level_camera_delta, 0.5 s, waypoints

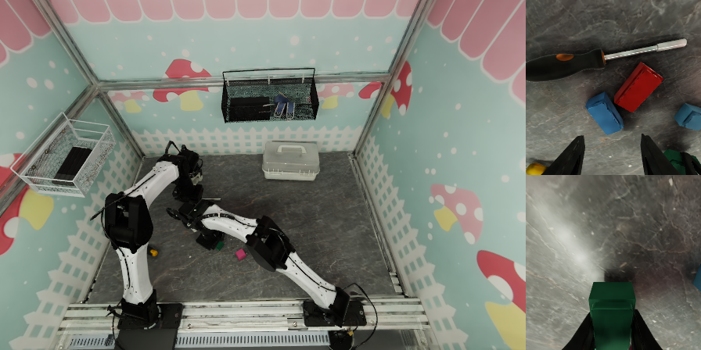R -200 867 342, 0 100 0, 51 0 86, 30. L -302 806 497, 0 100 0, 98 0 -18, 50. Camera 898, -1 79 62, 100 1 0

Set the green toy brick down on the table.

R494514500501497501470 L500500500500499500501
